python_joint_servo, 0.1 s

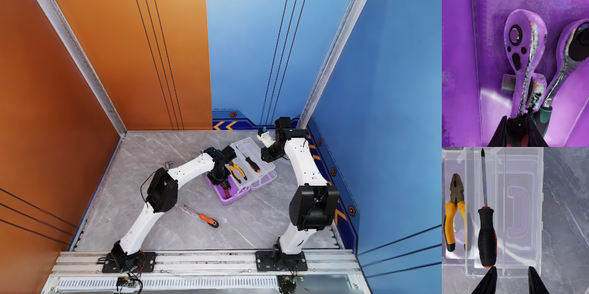R joints 0 98 94 -66 -11 -26, 389 -278 199, 34 18 -92, 46 -89 -1, 34. L joints -46 143 128 -68 1 -80, 354 -63 35, 8 -8 -99, 55 -83 11, 20. Camera -131 -65 883, 65 0 -76, -1 -100 0
right.servo_j([-0.007, 1.718, 1.635, -1.144, -0.191, -0.456])
right.gripper.move(0.034)
left.servo_j([-0.805, 2.489, 2.232, -1.191, 0.010, -1.392])
left.gripper.move(0.020)

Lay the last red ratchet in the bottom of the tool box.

right.gripper.move(0.042)
left.servo_j([-0.803, 2.469, 2.235, -1.197, -0.003, -1.398])
left.gripper.move(0.031)
